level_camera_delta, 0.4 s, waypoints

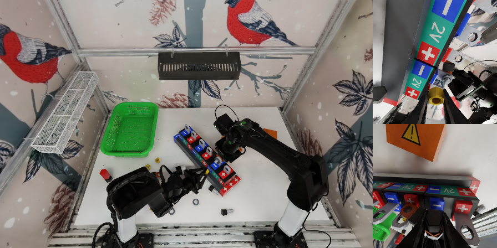R 163 744 425, -12 98 12, 59 17 -79, 26. L 82 779 370, 77 12 63, -17 -91 38, 24. Camera 887, 0 77 64, 100 0 0

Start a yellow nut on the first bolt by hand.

R497501499499499501474 L519470510508503488476
